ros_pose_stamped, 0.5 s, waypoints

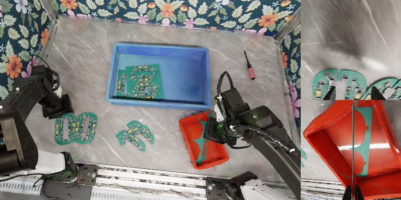R 167 -183 124, 3 23 -97, -16 -96 -24, 2. L 223 372 35, 0 -7 -100, 42 -90 6, 44. Camera -10 16 824, 38 2 -92, 10 -99 2
right_pose: {position: {x: 0.1672, y: -0.1829, z: 0.1236}, orientation: {x: -0.990, y: 0.082, z: -0.003, w: 0.119}}
right_gripper: {position: 0.0017}
left_pose: {position: {x: 0.2230, y: 0.3717, z: 0.0355}, orientation: {x: 0.976, y: 0.215, z: -0.010, w: 0.033}}
left_gripper: {position: 0.0443}

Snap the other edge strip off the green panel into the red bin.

right_pose: {position: {x: 0.1672, y: -0.1829, z: 0.1237}, orientation: {x: -0.990, y: 0.082, z: -0.003, w: 0.119}}
right_gripper: {position: 0.0000}
left_pose: {position: {x: 0.2302, y: 0.3896, z: 0.0403}, orientation: {x: 0.878, y: 0.478, z: -0.010, w: 0.015}}
left_gripper: {position: 0.0436}
